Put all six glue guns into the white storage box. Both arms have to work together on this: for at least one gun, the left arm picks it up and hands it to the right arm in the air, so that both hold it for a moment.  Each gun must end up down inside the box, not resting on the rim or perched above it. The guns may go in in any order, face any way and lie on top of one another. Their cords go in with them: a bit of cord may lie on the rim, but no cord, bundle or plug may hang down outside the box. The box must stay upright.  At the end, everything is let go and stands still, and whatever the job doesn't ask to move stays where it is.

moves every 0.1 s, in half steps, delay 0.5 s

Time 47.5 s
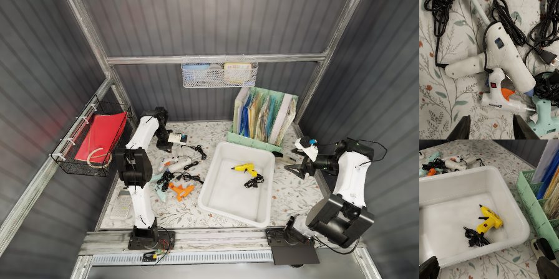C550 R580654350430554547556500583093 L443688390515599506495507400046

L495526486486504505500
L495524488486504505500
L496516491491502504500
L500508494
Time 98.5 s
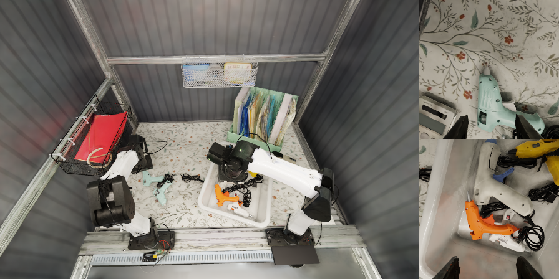C550 R521670337496598522600504502053 L408700366476593527591512539051

R619478455535470509500 L496542493494498498500
R587488467531476502500 L498530491494500498500
R558492476525480500500 L499524487494500498500
R527502491513482497500 L500520485494500498500
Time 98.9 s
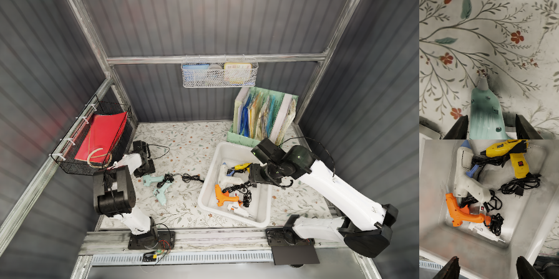C550 R548661331479594528598521503053 L407713368476594524590512541051

R515502498511490499500 L500520485494500498500
R499502498508488500500 L500520484492500498500
R490502497506488502500 L500520484492500498500
R490504499503488503500 L502518486494500498500
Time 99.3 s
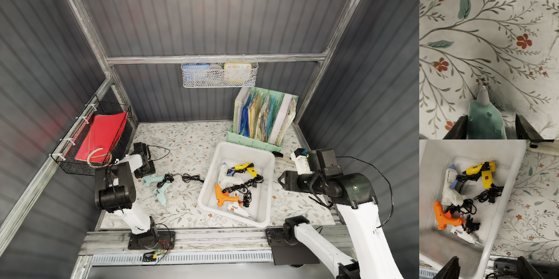C550 R571655325477585547597525503053 L406717369476594525590512542051

R491504502503492503500 L503512488
R491504502503492503500 L502506494
R491504502503492503500
R493504502503494503500 L501502496
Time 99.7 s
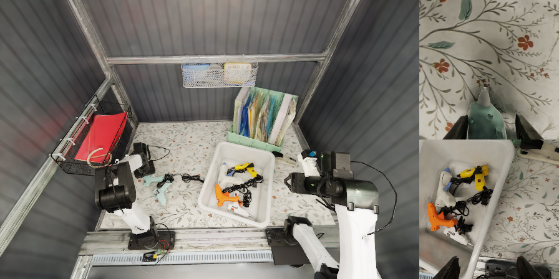C550 R576654324478584550597523504053 L405718369476594525590512542051

R495502503 L501502496
R497500503 L501502496
R499498504 L501502496
R501498504 L501502496
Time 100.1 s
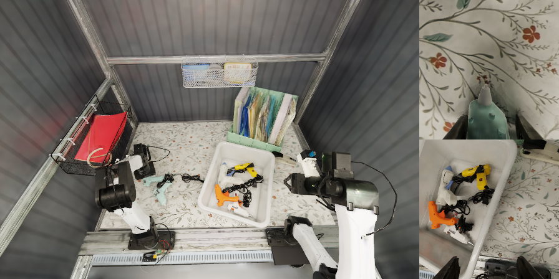C550 R575655324477584550597523506053 L405719367476594523590512542051

L501502496
L501502496
L501502496
L501502496
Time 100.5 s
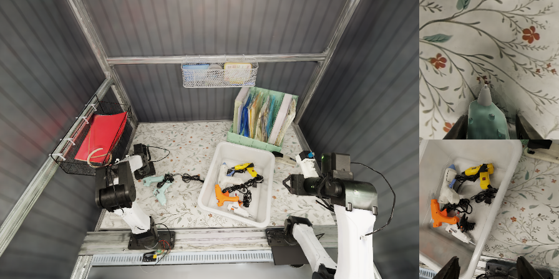C550 R574655324475583550597524508053 L405719367476594523590512542051

L501502496
L501502496498500499460
L501502496498500499460
L501502496498500499462
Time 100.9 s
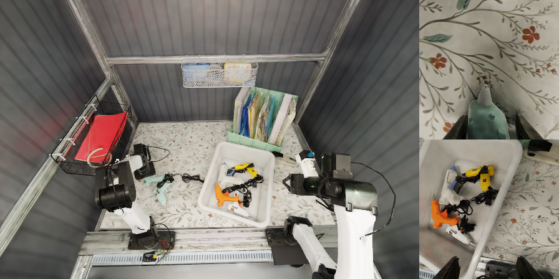C550 R574655324475583550597524509053 L405719367476594523590512542051

L501502498498500499462
L501502496498500499462
hold
hold
L505490487492500498490
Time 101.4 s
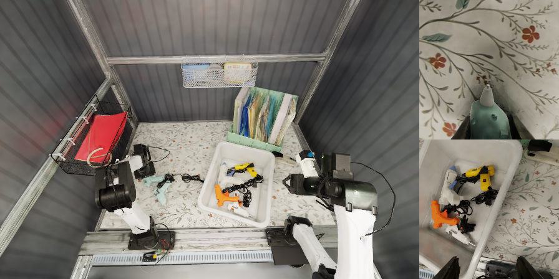C550 R574655324475582550597524509053 L405719367476594523590512542039

L510480478488498497490
L524444473488500497490
L538408473489502495490
L563366481498512493490
L583334497511520490490
L599326516516526488490
L605330525515530483490
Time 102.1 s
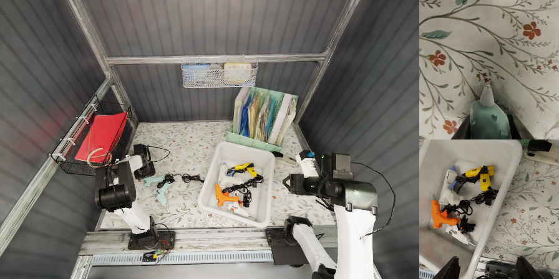C550 R574655324475582551597524509053 L406719365478596519590513541039

L601340547513530483490
L598346561513530483490
L586364568510528484490
L577382568510526486490
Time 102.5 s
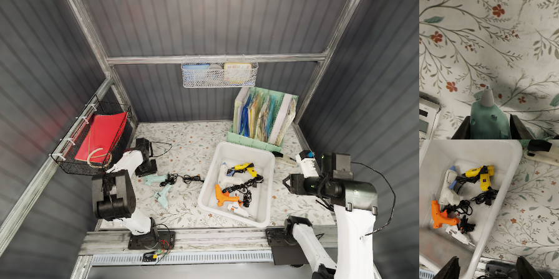C550 R574655324475582551597524509053 L415703363482597518594512532039

L556410554509518490490
L542428544512514493490
L525450523510508494490
L515464512509504496490
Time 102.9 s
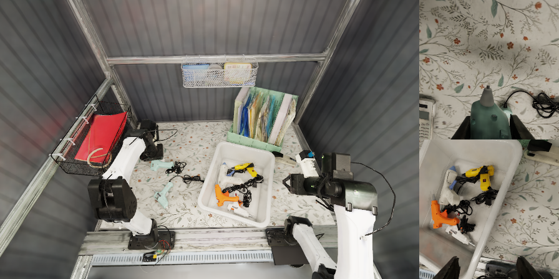C550 R574655324475582551597524509053 L431679372492596528599503516039

L512470509509504496490
L512472511511502497490
L511470513513502497490
L510470515513502497490
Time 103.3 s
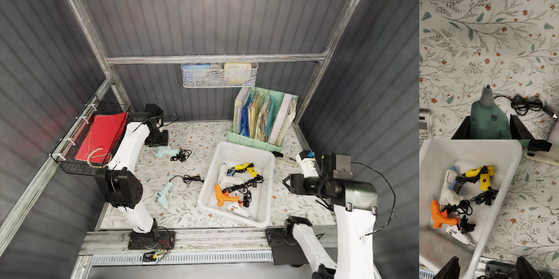C550 R574655324475583551597524509053 L438668382499595531600499508039

L510470515513502497490
L507474512511502497490
L504484509507500498490
L501492504
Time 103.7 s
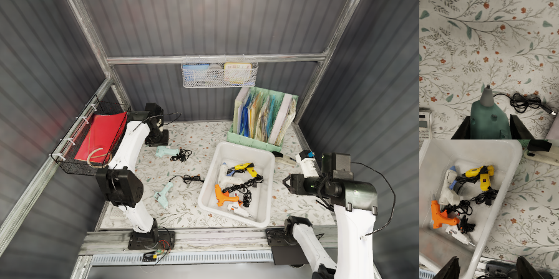C550 R574655324475583551597524509053 L439667381499596529600498507039

L499494502
hold
hold
hold
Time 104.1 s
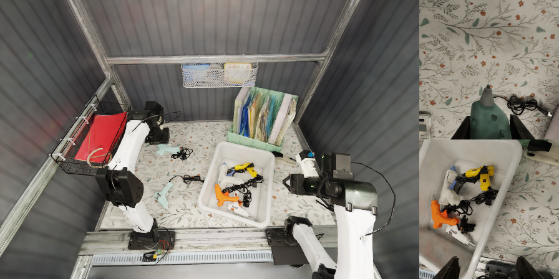C550 R574655324475583551597524509053 L440665382501594533600497506039

hold
hold
hold
hold
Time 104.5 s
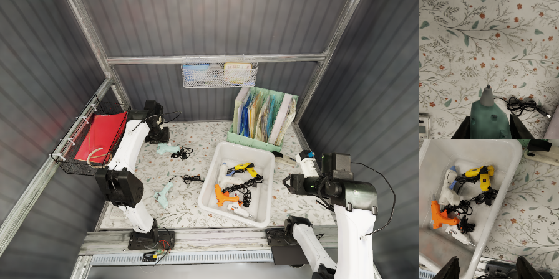C550 R574655324475583551597524509053 L440664383501594534600497506039

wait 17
L510502501501498502490
L522500502501494502490
L558500501505492503490
L585498500507490506490
L620500498508492508490
L637500499508492508490
L648502504510492511490
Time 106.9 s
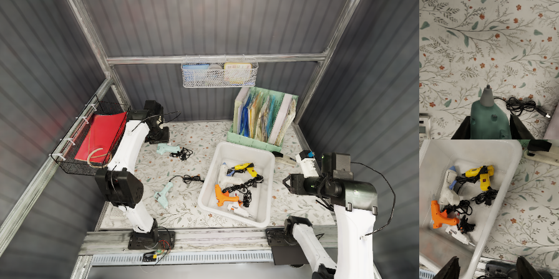C550 R574655324475583550597524509053 L441664383501594534600497506039

L650506510510490511490
L651512515510492511490
L651512517513492512490
L650516519518494509490
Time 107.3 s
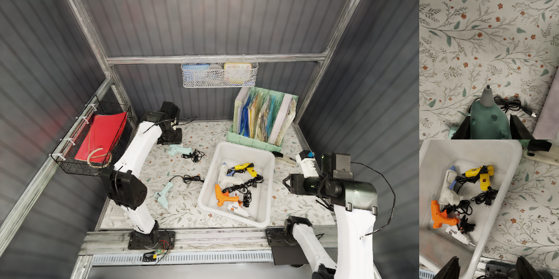C550 R574655324475583550597524509053 L458663381500593537600498503039

L650522519521496508490
L644548511519496507490
L641572508518496509490
L601610510512494511490
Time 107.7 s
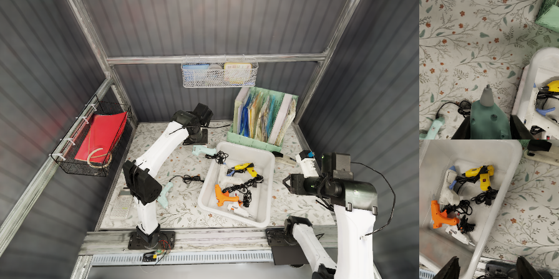C550 R574655324475583550597524509053 L487662381501590543600500498039

L569632520509492513490
L527642524508490510490
L509644529511492507490
L499624520509494506490
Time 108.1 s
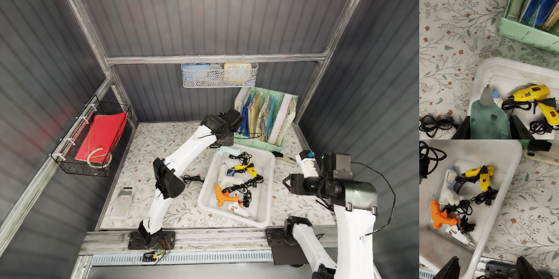C550 R574655324475583550597524509053 L515665382503586552600500494039

L496576515512494501490
L502524517513496497490
L491518510508496502490
L490512508505496503522
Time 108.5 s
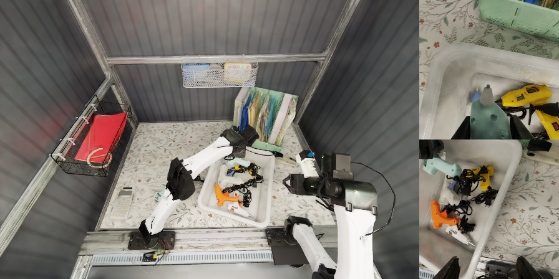C550 R574655324475583550597524509053 L525687380497586550599507492039

L490510506505498505522
L491506502503498505520
L491502504503498505500
L489502503503498505500
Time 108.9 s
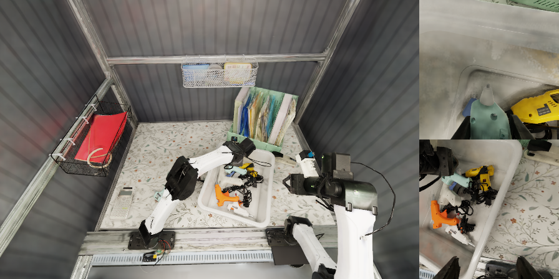C550 R574655324475583550597524509053 L524702380495586551599510494039

L489502503503498505500
L485496494500498508500
L485486488500496508500
L481460470497496510500
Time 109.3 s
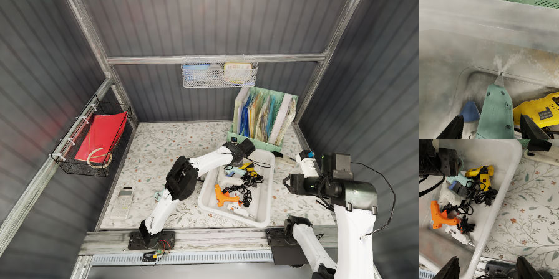C550 R574655324475583550597524509053 L524703380495586551599510494060

L480436460495496511500
L486388457498500508500
L488354460
L490354477501500502500
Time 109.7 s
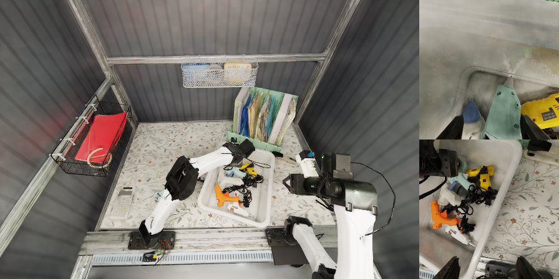C550 R574655324475583550597524509053 L523704380493586551599511495060

L489372487501500502500
L491422496501498502500
L497486497498498508500
L495542495489500518500
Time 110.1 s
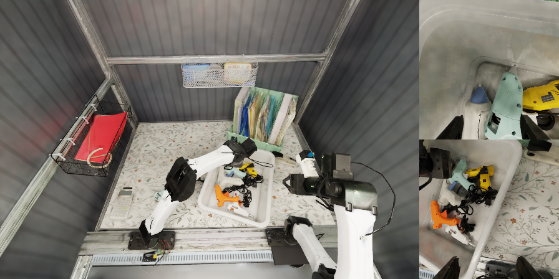C550 R574655324475583550597524509053 L523695376490586550599514494060

L499550496490500516500
L499540496493500513500
L499530496496500509500
L499528496496500509500
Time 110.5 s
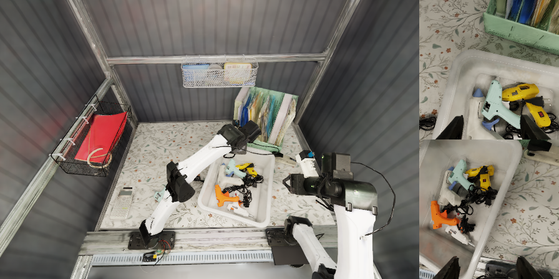C550 R574655324475583550597524509053 L524666376499582557600504495060

L501526496496500507500
L502520499497500505500
L502520499497500505500
L502518501
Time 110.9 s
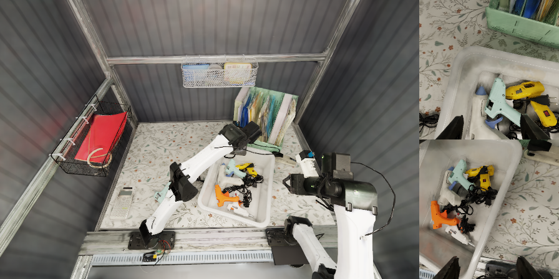C550 R574655324475583550597524509053 L524669376496583555600508495060

L502506501
L502494501
L502490501
L500494500
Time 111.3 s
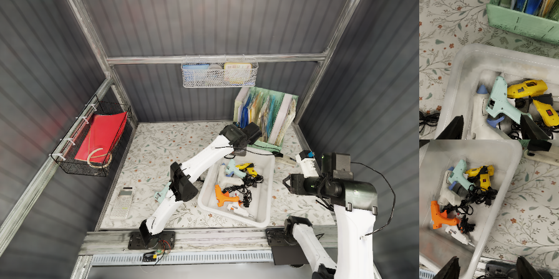C550 R574655324475583550597524509053 L524671376495584554599510495060

hold
hold
hold
hold
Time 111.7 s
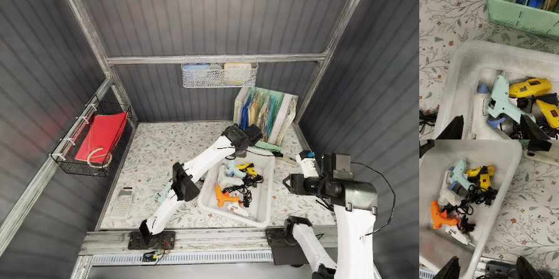C550 R574655324475583550597524509053 L524673375493585553599511495060

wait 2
L492498498500502500500
L486498496498506501500
L447496482490514508500
L414484471483520508500
L373476465476526506500
L354470472474528504500
L352488474473530501500
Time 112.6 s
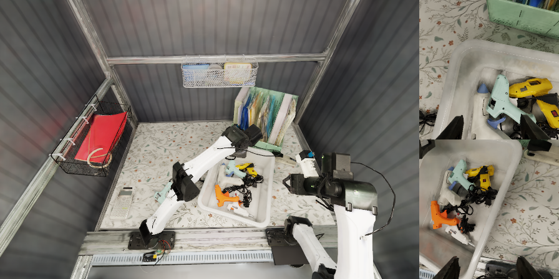C550 R574655324475583550597524509053 L524675375492585552599513494060

L360508467471534501500
L369532455469538498500
L375542449470538494500
L381550442472540489494
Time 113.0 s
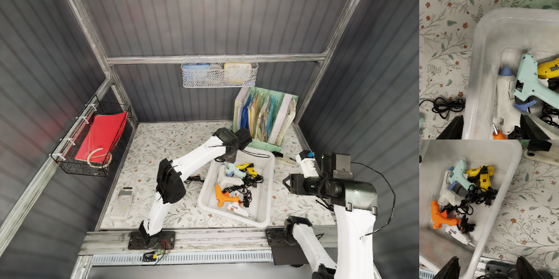C550 R574655324475583550597524509053 L504676369486590541597521485060

L388554438475542485494
L387558443480544480492
L387560452483544479500
L396554462487538478495
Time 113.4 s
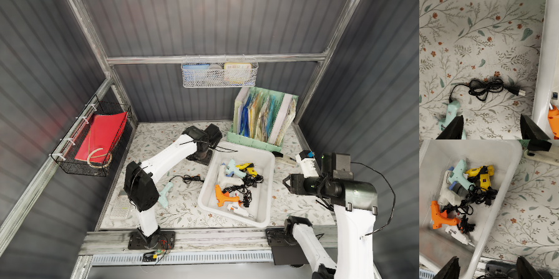C550 R574655324475583550597524509053 L480678364486595529594522474060

L407548467492532477500
L438534476495524480500
L461524482498514485500
L492510492501514488500
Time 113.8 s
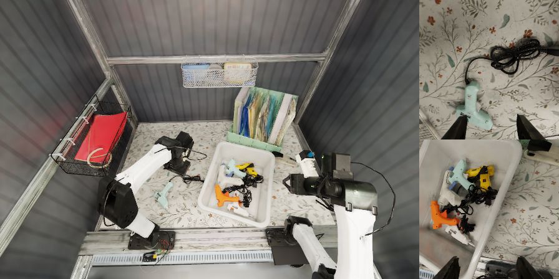C550 R574655324475583550597524509053 L456688353492598516591514461052

L507504496503512488500
L511500497503508488500
L511498497503506490500
L511500497503504490500
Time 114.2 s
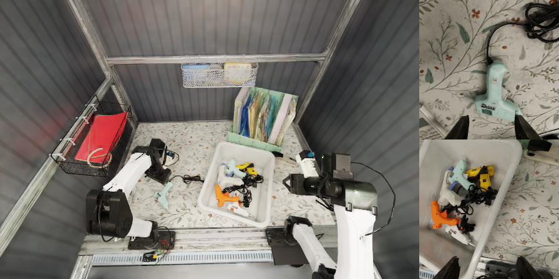C550 R574655324475583550597524509053 L437696347498600509590505456049

L510500494501504490500
L509500496502504492500
L507498498
L504500499
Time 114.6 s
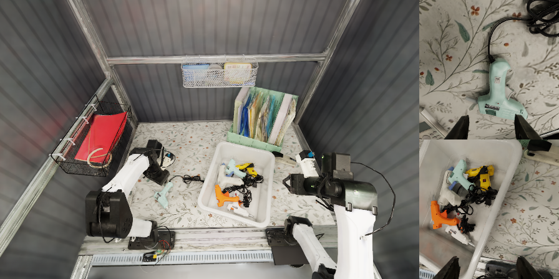C550 R574655324475583550597524509053 L436697347500600509588504453049

hold
hold
hold
hold
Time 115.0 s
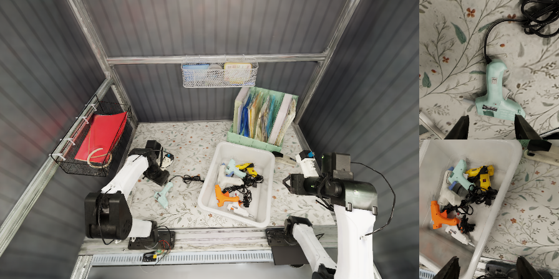C550 R574655324475583550597524509053 L437697346503599510588502452049

L500512506504502501500
L501526511508504500500
L502554509508504500500
L504572509510506501500
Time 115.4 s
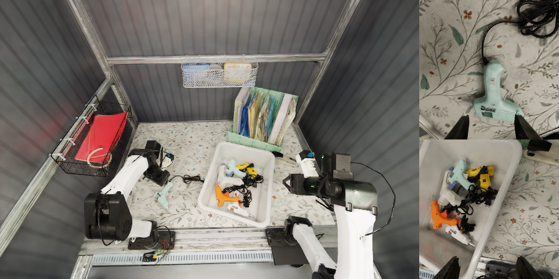C550 R574655324475583550597524509053 L438697346504599510587501451049

L505578512508504500500
L506576516506504500500
L506566518
L505560514502500501500
L504542509500500500500
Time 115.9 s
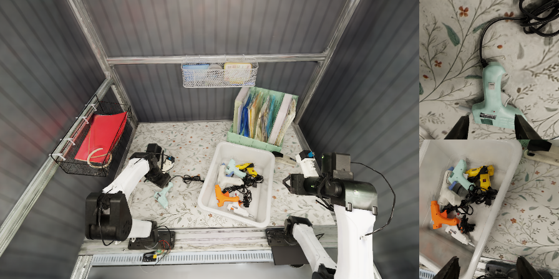C550 R574655324475583550597524509053 L438703345504599511586501450049

L503530505498500499500
L502520501
L502514499
L501510498
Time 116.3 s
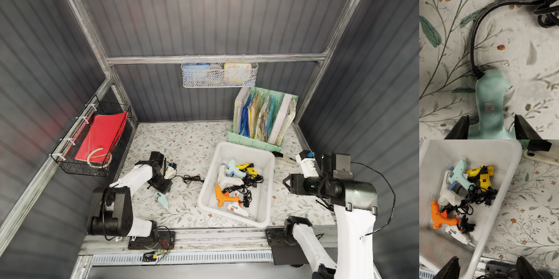C550 R574655324475583550597524509053 L438715344504599511586502449049

L501510496
L501510496
L501510496493500502500
L501508496
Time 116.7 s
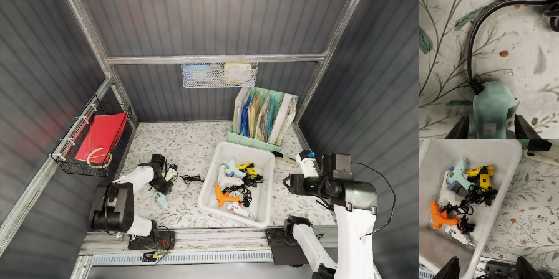C550 R574655324475583550597524509053 L438718345505599512586502449049

L501502498
L498498499
L498496501
L498496501
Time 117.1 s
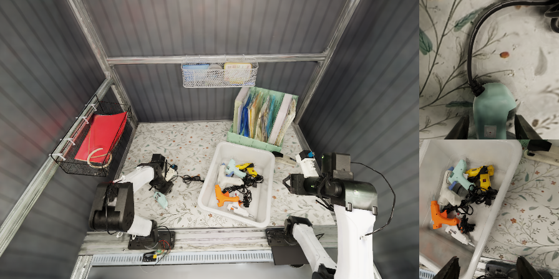C550 R574655324475583550597524509053 L438719345505599511586501449049

L498496501
L499496502
L499496504
L499498504
L501498504
hold
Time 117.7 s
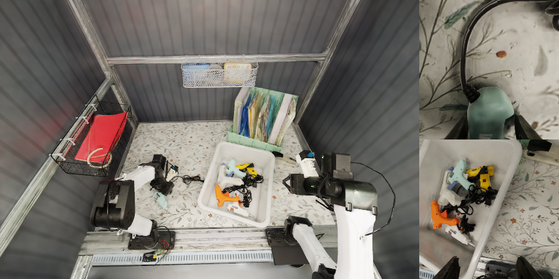C550 R574655324475583550597524509053 L439720344505599509586500448049

hold
hold
hold
hold
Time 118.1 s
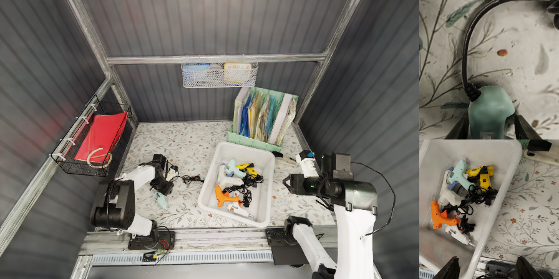C550 R574655324475583550597524509053 L438720344504600509586501448049

L500500500502500499460
L499500502502500499460
L500500500502502499470
L500500500500502500470
L500500500500502500470
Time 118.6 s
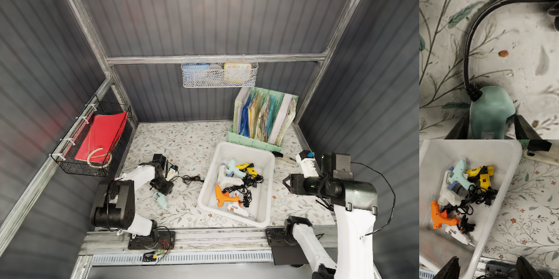C550 R574655324475583550597524509053 L438720344504600509586501449049

hold
hold
L499490489496502499490
L499478479492502500490
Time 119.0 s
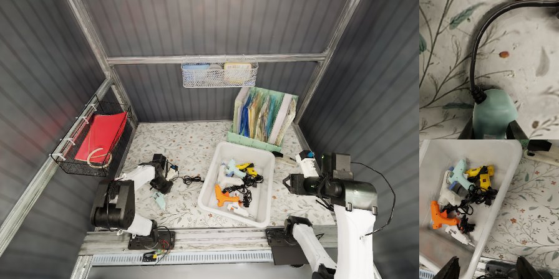C550 R574655324475583550597524509053 L438720345504599509586501449031

L500444475489502501490
L502412478491502502490
L511374488499506502490
L522356487505512503490
L535346486510518503490
L538346487512520503490
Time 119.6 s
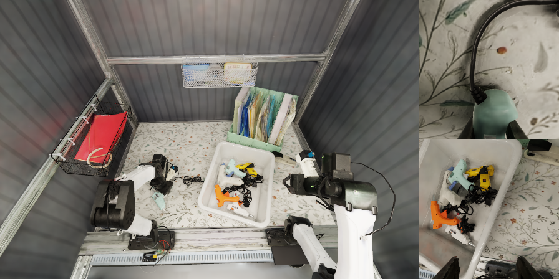C550 R574655324475583550597524509053 L438718343504600506586500449031

L539348494514518502490
L539350500516518502490
L538350504523516500490
L539348508528514497490
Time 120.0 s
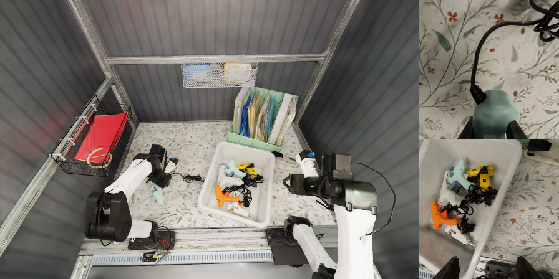C550 R574655324475583550597524509053 L441699346505599513583503444031

L537350508533512492490
L535350507538510489490
L528364503538506487490
L522378502537504485490
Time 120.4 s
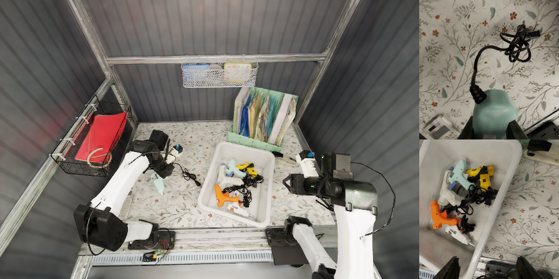C550 R574655324475583550597524509053 L450673349508597525575510434031

L512412501528500489490
L508434502523500492490
L503460503514498493490
L501474502510496494490
